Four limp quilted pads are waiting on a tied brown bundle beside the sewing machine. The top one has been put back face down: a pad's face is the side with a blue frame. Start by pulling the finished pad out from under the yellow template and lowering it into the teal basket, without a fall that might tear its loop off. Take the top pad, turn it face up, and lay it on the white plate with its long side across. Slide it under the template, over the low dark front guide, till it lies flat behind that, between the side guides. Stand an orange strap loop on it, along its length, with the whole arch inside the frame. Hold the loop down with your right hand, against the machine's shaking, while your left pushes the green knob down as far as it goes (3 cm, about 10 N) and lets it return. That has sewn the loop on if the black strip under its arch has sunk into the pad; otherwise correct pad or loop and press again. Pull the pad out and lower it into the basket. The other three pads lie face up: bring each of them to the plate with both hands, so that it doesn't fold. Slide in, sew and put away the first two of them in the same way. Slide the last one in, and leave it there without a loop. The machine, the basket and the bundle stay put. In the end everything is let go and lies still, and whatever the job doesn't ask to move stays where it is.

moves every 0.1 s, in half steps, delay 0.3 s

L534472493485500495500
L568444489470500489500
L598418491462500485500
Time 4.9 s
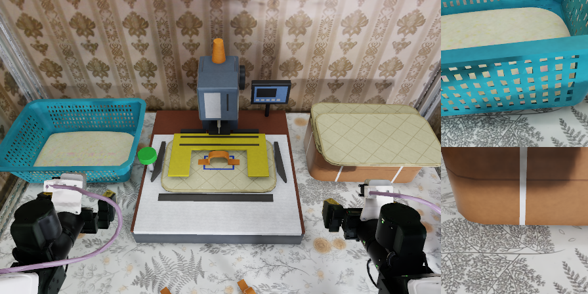C549 R570654348501540592600500499093 L421649350498533594600509499093

L600412494459496483500
L585466488454490488500
L569512483450488493500
L561524485455486498500
L562522498465486500495
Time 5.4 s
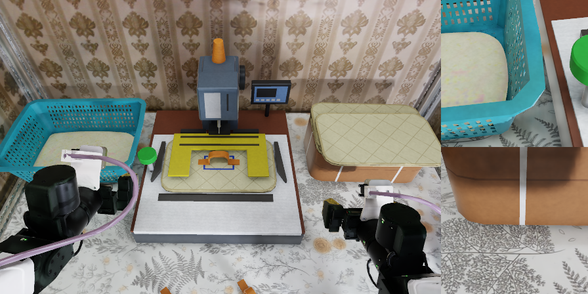C549 R570654348501540592600500499093 L439633351507543590600502491093

L566508509477486501495
L570500518484488500500
L546496514490488500500
L547492517492488500500
L555490519492488500500
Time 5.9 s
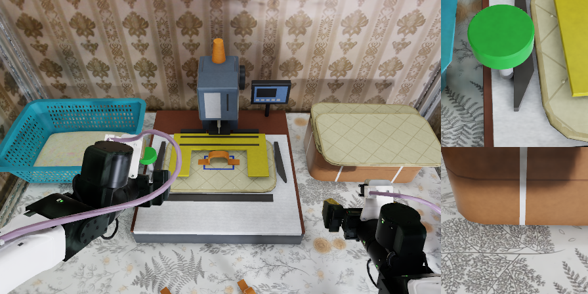C549 R570654348501540592600500499093 L456635351507562578600499492089

L574490527491490502500
L557492519492492500500
L552494516491490502494
L554496516489490502494
L569494522491490502500
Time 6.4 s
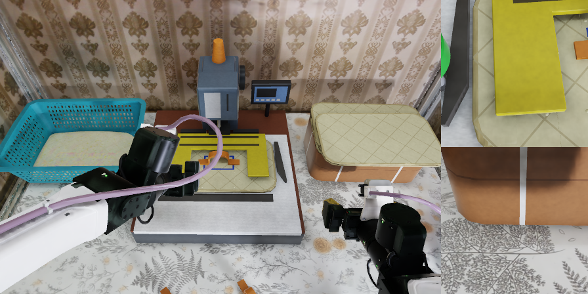C549 R570654348501540592600500499093 L470635355506567574600498493089

L556498515491492502500
L543500510491492504500
L531500509493492505500
L530498511493492505500
L529500507495494505500
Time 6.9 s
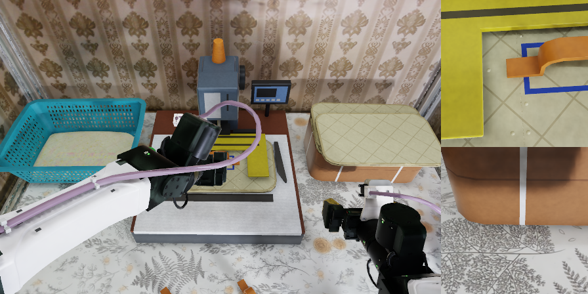C549 R570654348501540592600500499093 L484635359506571570600497494083

L524500503495494505500
L518500502495494505500
L514500503497494505500
L513500505497494505500
L513502505497494505500
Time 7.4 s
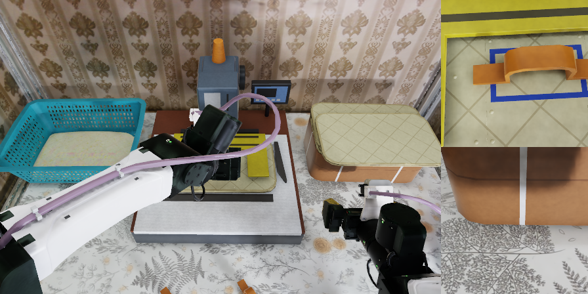C549 R570654348501540592600500499093 L490634361506573568600497495083

L515500505497494503500
L510500502499494504500
L504500501499494504500
L500500500499494504500
L500498502499494504500
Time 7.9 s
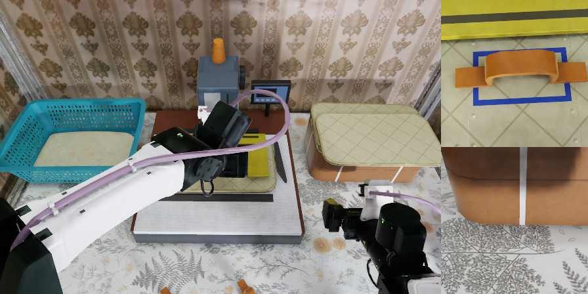C549 R570654348501540592600500499093 L494635362505575566600497495083

L500498502501494504500
R509490504506506520500 L500516527501494504500
R517478508510510539500 L503538552501496504500
R524468514514516556500 L501554568
R525458516520518566500 L500558574
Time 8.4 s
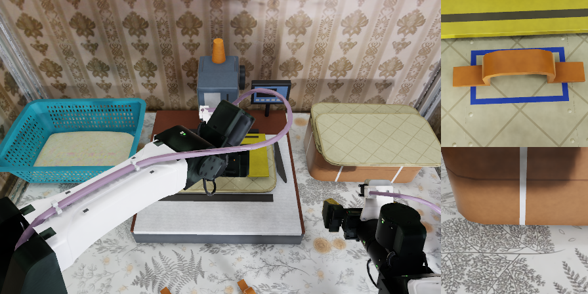C549 R570654348501540592600501498093 L494635362504575566600498496083

R518450518523516571500 L496548573
R516446520527516572500 L501534568507500495500
R518448520527516574500 L508530555508502494500
R518448520527516574500 L512532546508504494500
R520454519527516574495 L511520533506504493500
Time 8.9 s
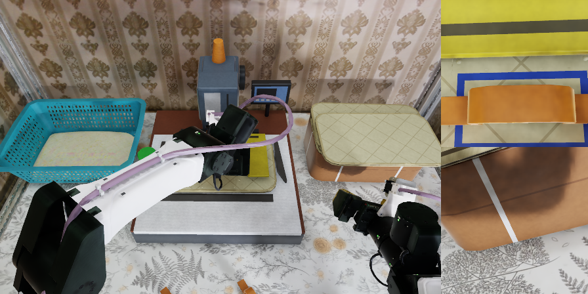C549 R575651349501535594594531487093 L495647372499577564600502499083

R520456521527516574495 L508506526506504493500
R522462521527518574489 L505494522506504493493
R524464520528518574491 L506492520505504495493
R526464520531518573487 L504494517505504495486
R528462521531518573491 L502494517503502495486
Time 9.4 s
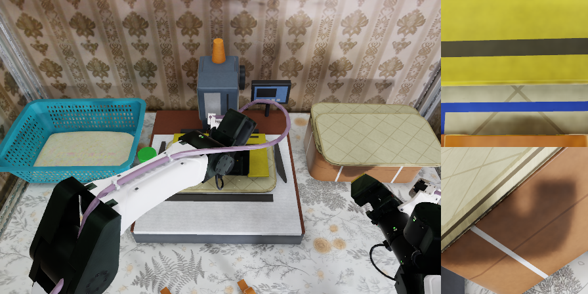C549 R580647352501526597571568481087 L495653376499576564600501500082

R529462519531518571486 L503494515503502497486
R528458521533520571491 L502498511502502498486
R530458521533520571487 L503500505500502498486
R534458522533522571491 L502504500500502500486
R532454520530520550495 L502504498500500500486
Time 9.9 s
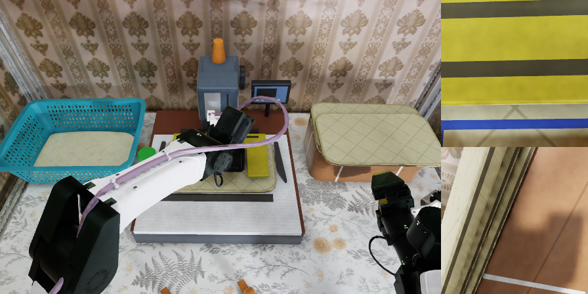C549 R584647354505518598533593482066 L496652378501575566600500499058

R527454516524516530500 L500504498500500500493
R520458513519510515500 L500504498500500500493
R518464510517508508500 L498504498498500500493
R516466510516508504500 L498504498
R516468510514508501500 L499504496
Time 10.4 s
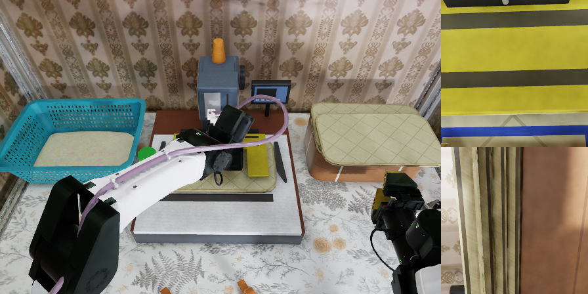C549 R587646356508512599500599488055 L496651379502575566600499498051

R514476509510506500500 L498504498
R509486504506504499500 L498504498
R506496501 L498504498
L498504498
R500504500 L498504498
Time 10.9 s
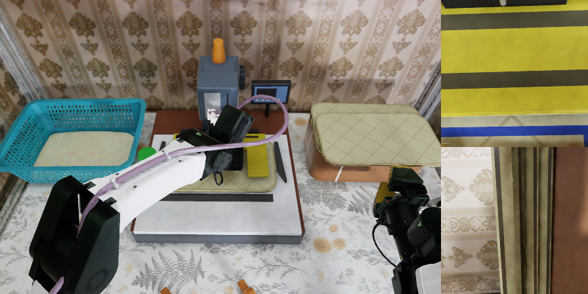C549 R588642358511506599497600494055 L496651379503575566600499498051

L498504498
L498504498
L498504498
L498504498
R498502516 L498494489
R499502533 L498486481
R500502547 L497484450
R497506551 L497482423
R497514549494500501500 L490482397
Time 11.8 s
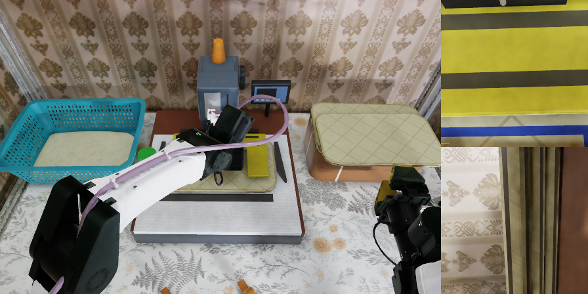C549 R589642359512504599497600496055 L496651379503575566600499498051

R495524548489500502500 L497482385
R493528531487498501500 L500482383
R488530516487498501500 L496480388
R485530505487498501500 L494480392
R485528503487498501500 L491478393504496501490
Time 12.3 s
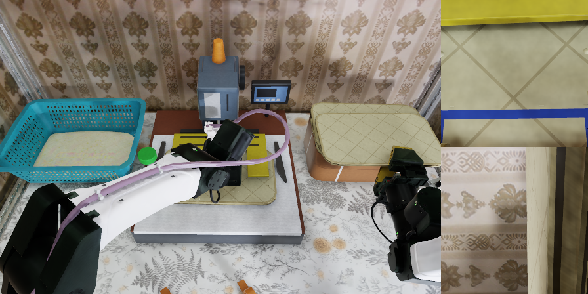C549 R591639369513499599498600501055 L495651366503576565600499497052

R485526503487496501493 L481468401506496501490
R483524502487496501493 L471456411506494499490
R485520503491496502486 L450434431508494500490
R489510502494498501486 L436410449513494499490
R496504501498498500486 L416382471516494500490
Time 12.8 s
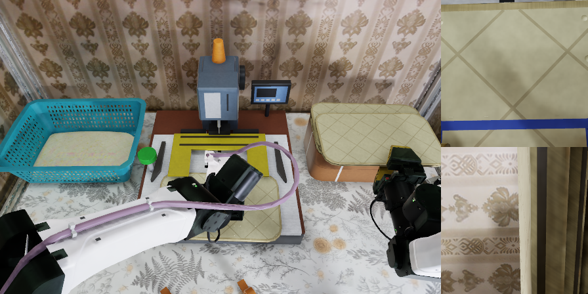C549 R591640370513502599498600498050 L495651346503577564600499496051

R500500500500500500486 L402368482518494500490
R500494500502500500486 L388374497518496502490
R502494500502500498486 L375388507515496505490
R502494500502500498487 L377412519510500508490
R500494500502500498489 L383432527506504508490
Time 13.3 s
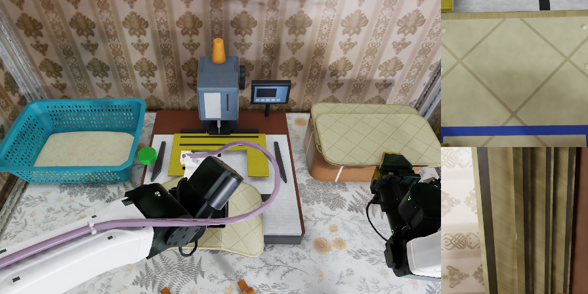C549 R590643370512506599497600494024 L486636339505574568600496497051

R500496500502500500492 L388450544505506507490
R500496500502500500494 L393456558505508503490
R500496498502500500495 L400456570508512502490
R500496500502500500495 L408452582513514499490
L415450594515514497490
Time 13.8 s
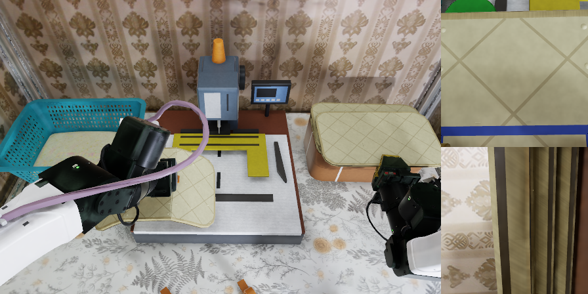C549 R590643370512506599497600494008 L460625347499572569600499503051

L418454602515514497490
L419452605517514498490
L419448605519514498490
L417444604518514500490
L415446604518514500490
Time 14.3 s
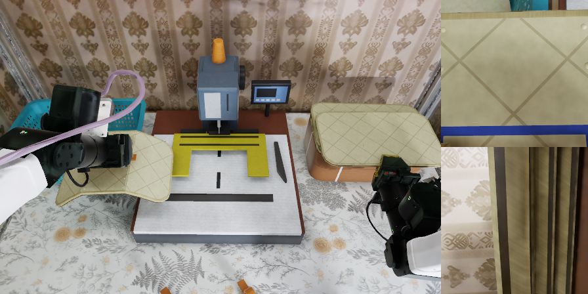C549 R590643370512506599497600494007 L436625363498575566600499504051

L411448603516512502490
L411458595512512501490
L418468584508512502490
L424478575506512501490
L442496557504510501490
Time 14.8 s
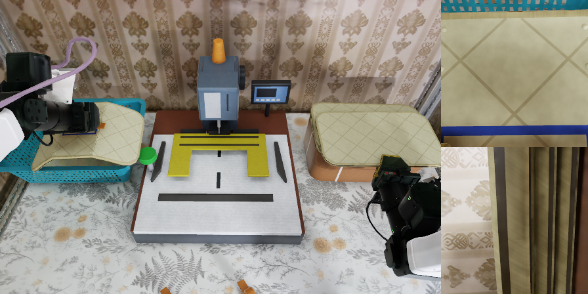C549 R590643370512506599497600494007 L415623384499572570600498504051

L457512546502510500490
L477534528500510500490
L491544523500510502490
L501554515500508502490
L503564513502506502490
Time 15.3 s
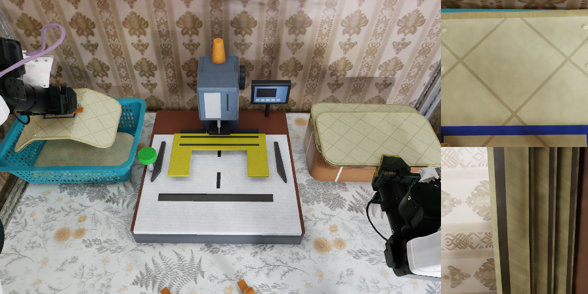C549 R590643370512506599497600494007 L398627398500572570600498503051

L503576513503506503490
L502580517503504503490
L502572519508504502490
L501560521510504502490
L502550519511504505490
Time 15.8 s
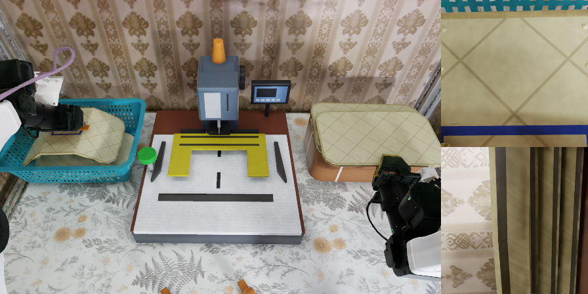C549 R590642370512505599497600495007 L397643398502577564600497501051

L502542519513504505490
L503536515513504505490
L502534511512504503490
L502530511512504503490
L502530509512504503490
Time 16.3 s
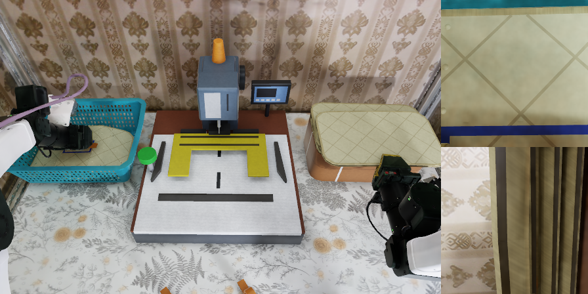C549 R590642370512505599497600495007 L398659398502579562600497501051

L500516508512504503490
L500504510512502503490
L501498506508502502490
L501500504506502501490
hold
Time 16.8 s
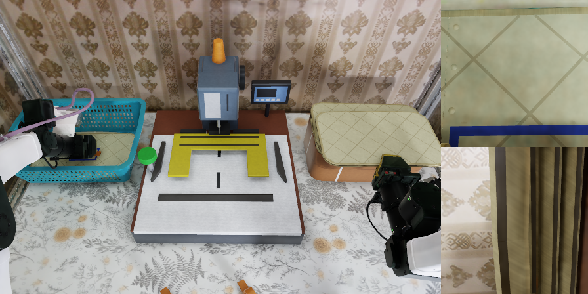C549 R590642370512505599497600495007 L398666398502577564600497500051

hold
hold
hold
hold
hold
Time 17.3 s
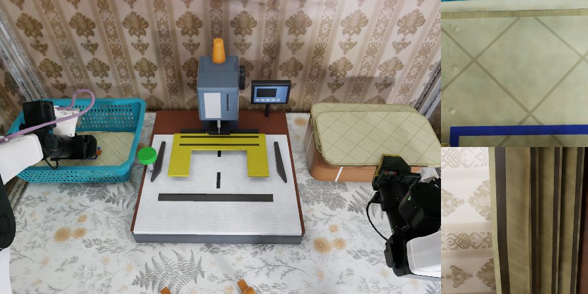C549 R590642370512505599497600495007 L398666398502575566600498500051

L501498496
L501498496
L501498496
R500470500 L501498496498500500514
R500440500 L501498496498500500507
R500410498 L500498498498500500524
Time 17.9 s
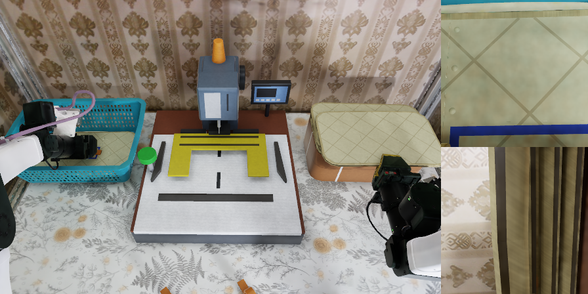C549 R590642370512505599497600495007 L398666399502575567600498499051

R500388500 L500494500500500500517
R495396497498498491493 L501466496500500500511
R492420492491496486493 L500440492
R482444480484494472493 L502408482506500501500
R471452473481492459493 L505372477512500503500
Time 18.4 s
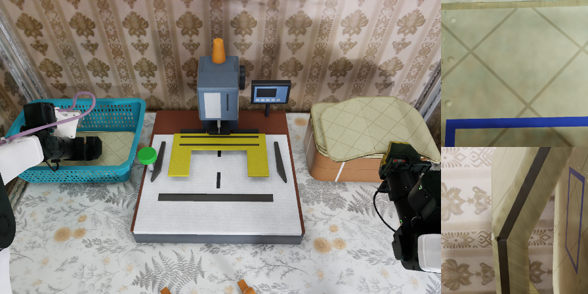C549 R590628370512501599498600499007 L398667398502576565600498499077

R457458464482486443493 L510344463520500502500
R447460455483484431493 L515338452524500501500
R438470449483482420493 L523356442520500500500
R431484441482482414493 L532370440518500500500
R426504438481484412493 L550394443512502501495
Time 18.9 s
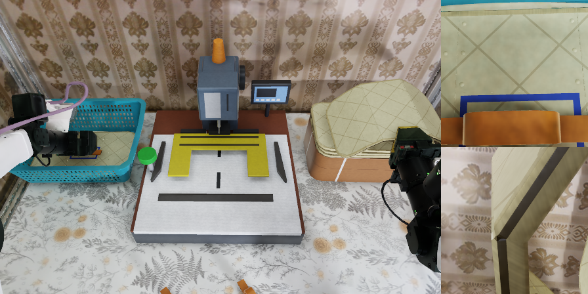C549 R586615366510502599516599496007 L399654392502575566600498499077

R426520436479486409493 L568412444506506501495
R428526437482490408493 L594436447498508502488
R432524436484494408493 L615456446491510502491
R434524436486496407493 L623474446485508503486
R436522437489496405493 L619486443483506504490
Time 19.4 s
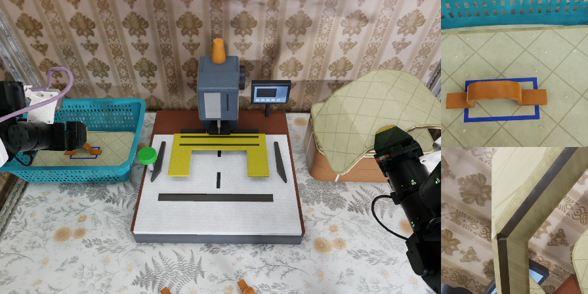C549 R571607356499502600560580499007 L406634381504569572600499496071

R440524437489498405493 L616488442481504504486
R444528440489498405493 L614488441480502506490
R447530445491500404493 L612484441482502506486
R450532450491500404493 L611474445484502507490
R450534456493502402493 L592468472484504507486
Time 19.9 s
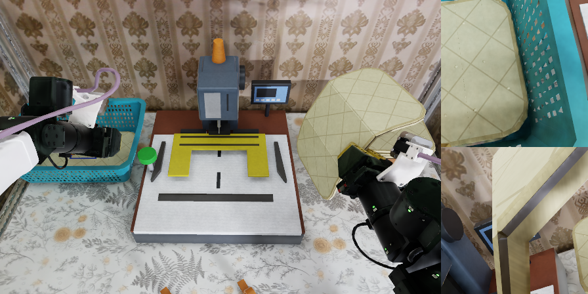C549 R553605345491504599591541507007 L432632371512577563598499482048

R452530460495502403493 L572468498482508508486
R450526468499502403493 L533496544469514509486
R448526476499502403493 L503538568454522514486
R447520482501500404493 L488548544458518513487
R447510482505500407493 L484538500469512509490
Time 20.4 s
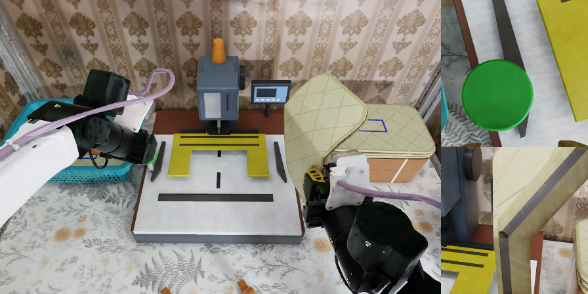C549 R536608335487510599599490514007 L455629366516584552596499472024

R445506481505498407493 L490514461478508505493
R441510481504498409493 L501490476491506502500
R438516482504496409493 L504484491
R438526482504496409493 L507480495
R438540484502496410493 L504482499
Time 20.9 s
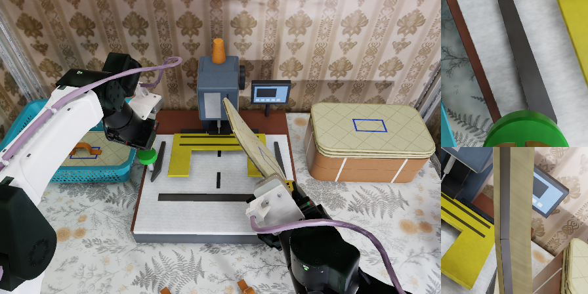C549 R521613331487515598578441519007 L453636374514593534594498466000

R434546485501494412493 L504490501
R433554489500494420493 L504496499
R437560490499494424493 L504496501
R453568491498496436493 L504496501
R467570493500498445493 L504496501
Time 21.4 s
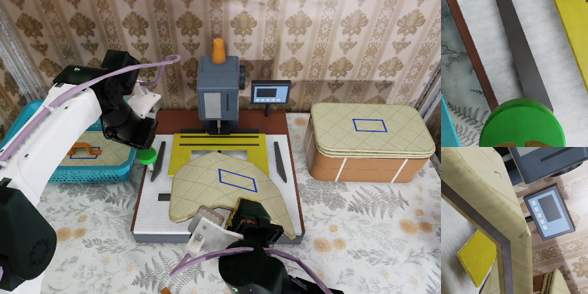C549 R504621327487519597538410523007 L453635373514593533594498465000

R485572495501500461493
R494566499501502476493
R500556500503502488493
R506556499504504493493
R511558496502504492493
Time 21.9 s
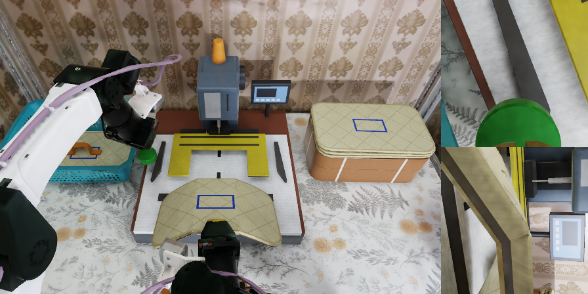C549 R494636325489525596505403526007 L453634373514593533593498464000

R513558495502504492493
R513538495502502492493
R513524495502502492493
R513520495500502492493
R513520495498502489493
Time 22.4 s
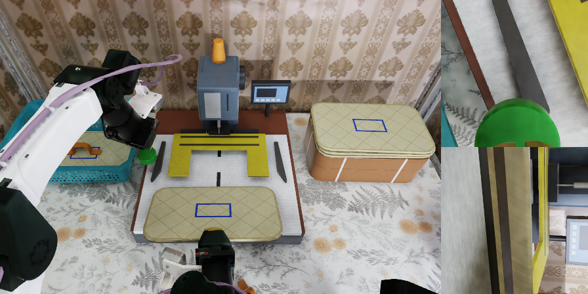C549 R492645326490524597505403524007 L453634373514593533593498464000

R515520495498502489493
R516522493497502487493
R513520495498502489493
R511516496498502491493
R509514498498502491493
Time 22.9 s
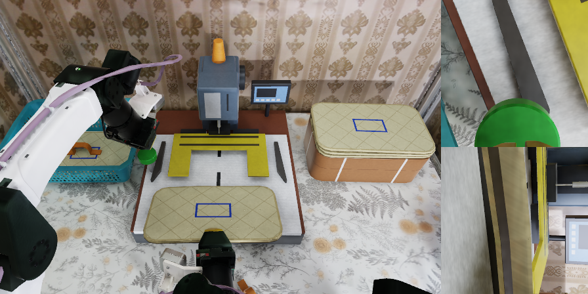C549 R493646326490522597506403523007 L453634373514593533593498464000

R507510497497502493493
R506510499497502493493
R504508499497500493493
R504508499
R504508499
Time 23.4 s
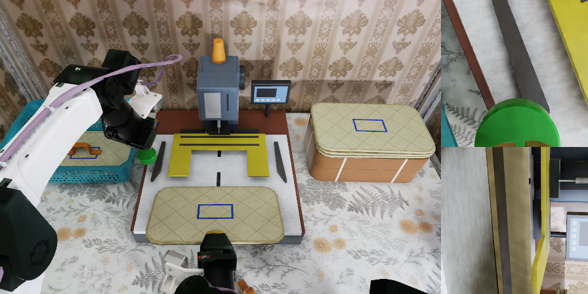C549 R493647325491522597504403523007 L453634373514593533593498464000

R504508499
R504508499
R502506498
R502506498
R502504498
hold
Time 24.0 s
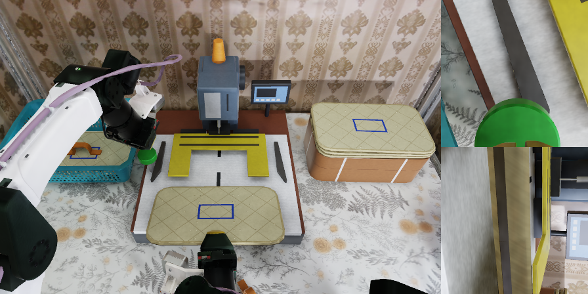C549 R494647325491523597503403523007 L453634373514593533593498464000

hold
R501500513
R501498525
R500496537
R498494547
R494492556
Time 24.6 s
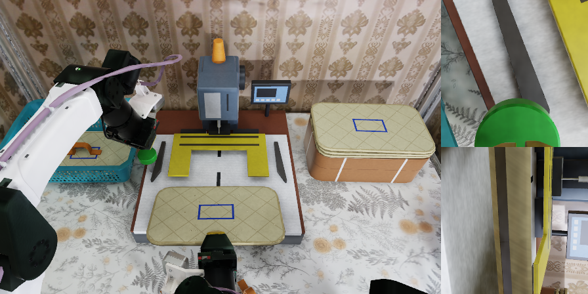C549 R494647325491523597502403523007 L453634373514593533593498464000

R487490557499496506493
R481490555500494508493
R479490555500494508493
R478490554500492508493
R477490556500492510493
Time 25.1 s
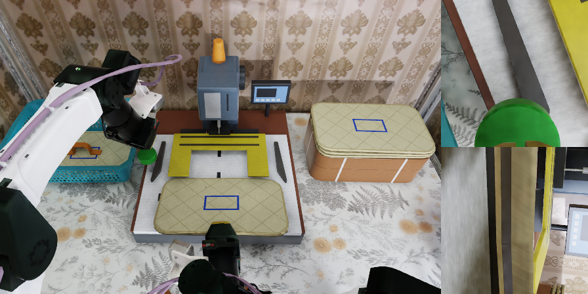C549 R497648332495524597499403524007 L453634373514593533593498464000

R476490542500490510514
R477488530502490509507
R476486525490494508509
R475470529485500513500
R476458536478506518506
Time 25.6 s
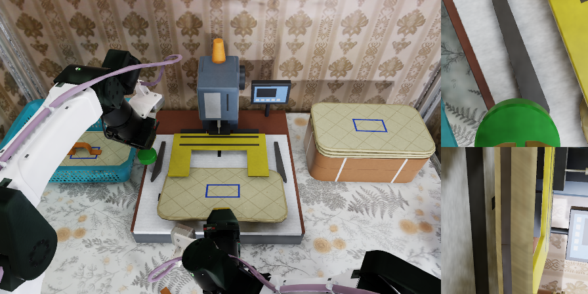C549 R497649339496526596497403526013 L453634373514593533593498464000

R481460537471510518505
R486462534467510519508
R487464530465510521505
R490470528460508522510
R490476528456508521507
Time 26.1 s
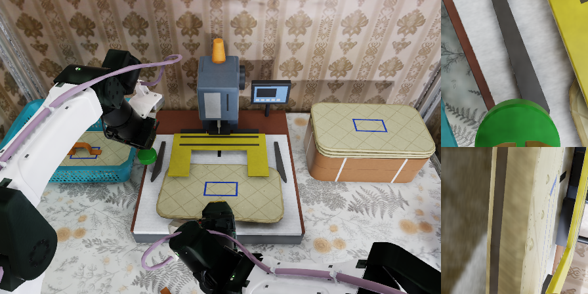C549 R496651342500541591491409541022 L453634373514593533593498464000

R488486528452506520511
R486498526449504517507
R486504524449504517512
R485502523449504517509
R485502523449504519514
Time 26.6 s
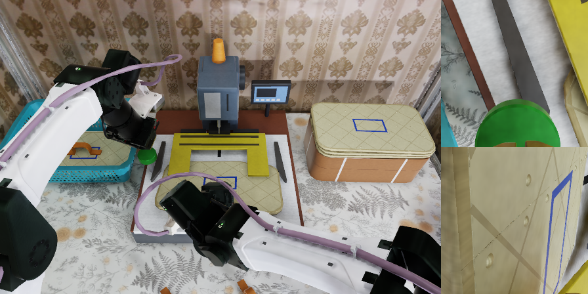C549 R496648347504564577495423564038 L453634373514593533593498464000

R485502523450506520509
R486502524450506520513
R489502522451506518509
R488496516465506517505
R490492508480504516500
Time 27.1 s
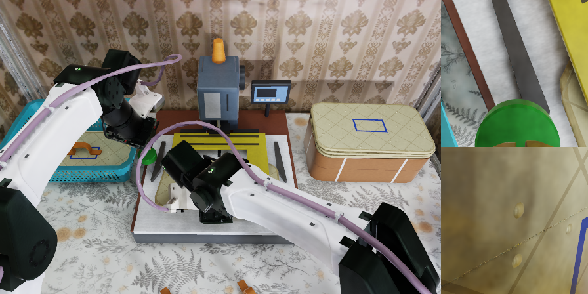C549 R496652350505586551497449586059 L453634373514593533593498464000

R491496494489502514500
R488500489491502512500
R486500491493504513506
R484502488495504515506
R482472488511504517500
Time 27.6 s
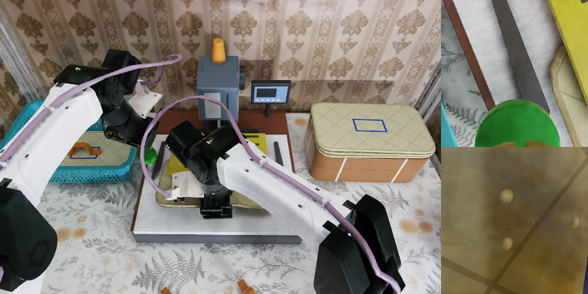C549 R496653351505594534499466594066 L453634373514593533593498464000

R480438489527506518500
R477416491536514524500
R467396501546520533500
R461382520552536551500
R460378530555550566500
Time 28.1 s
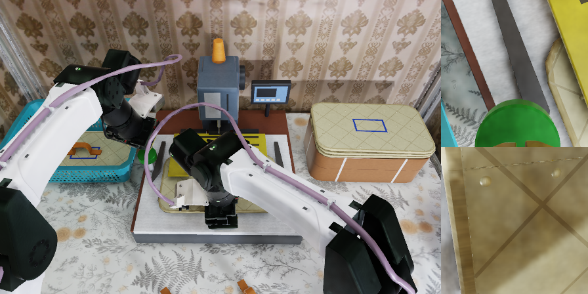C549 R499655346508595532499468595071 L453634373514593533593498464000

R461386536553560573500
R459398536552564579500
R456408533551564581505
R456414533553566586505
R453414535554568588507
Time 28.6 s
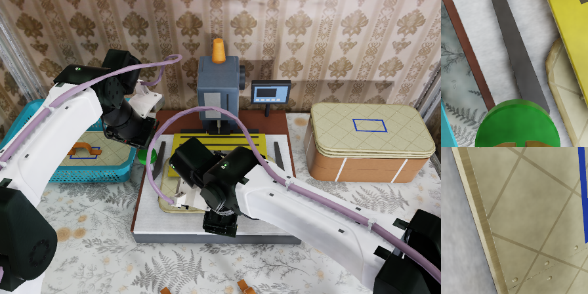C549 R500646341503588547523454586071 L453634373514593533593498464000

R455414537556568590500
R454412539555568592506
R457410537557570593500
R459408538557570593507
R462406534557570595505
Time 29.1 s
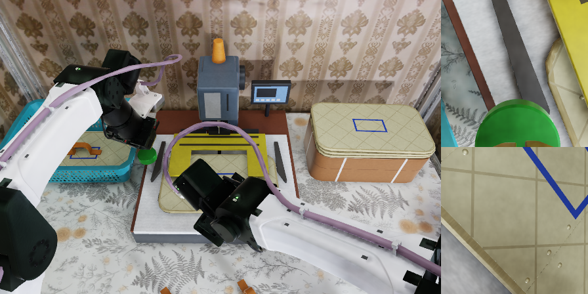C549 R500646340499578562564453560080 L453634373514593533593498464000

R467410529555566592507
R471412528554564590500
R472426522548552578500
R473440519544542569500
R475464511535530555500
